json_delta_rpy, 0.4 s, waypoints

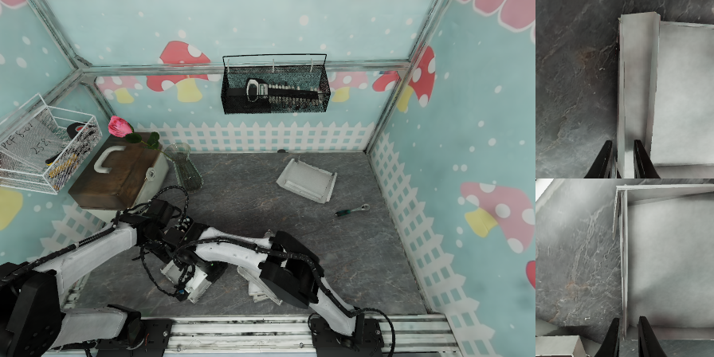R 162 95 51, 1 1 -100, 61 79 1, 16. L 222 240 42, 7 -6 -100, -57 -82 1, 17. Camera -53 -79 796, 62 0 -78, 0 -100 0

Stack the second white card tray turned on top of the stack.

{"right": {"position": {"x": -0.8, "y": -0.2, "z": -28.8}, "rotation": {"roll": -0.8, "pitch": 0.5, "yaw": 0.0}, "grip": 0.19}, "left": {"position": {"x": 0.3, "y": -0.1, "z": 0.0}, "rotation": {"roll": 0.0, "pitch": 0.0, "yaw": -0.1}, "grip": 0.19}}
